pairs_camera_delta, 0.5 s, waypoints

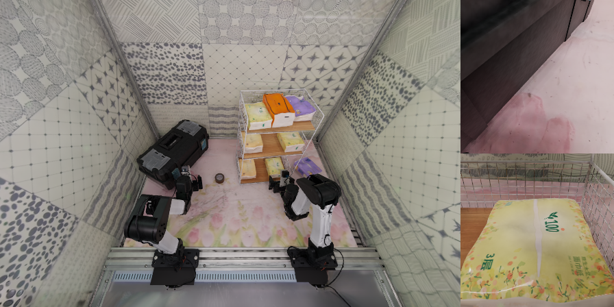R 282 138 994, -10 -61 79, 99 -8 7, 92. L -224 139 954, -7 -38 92, 100 -9 4, 93. Camera 892, 1 -63 -77

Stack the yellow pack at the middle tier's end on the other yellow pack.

R: position x=+5 y=+16 z=-44 rotation rx=-2.3 ry=+1.2 rz=+0.4 grip=+1 | L: position x=+0 y=+0 z=+0
